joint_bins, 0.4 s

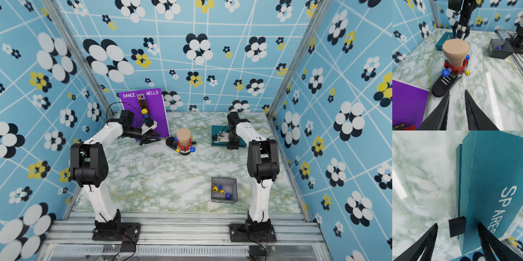R joints 7 121 94 -50 3 -81, 456 -257 55, 24 -3 -97, 97 -4 24, 69. L joints 0 113 89 -49 61 71, 415 154 166, 12 -87 -47, -99 -14 2, 27. Camera -110 -53 880, 63 1 -78, 1 -100 0

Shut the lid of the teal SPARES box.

128 129 125 131 128 128 191 128 128 128 128 128 128 76
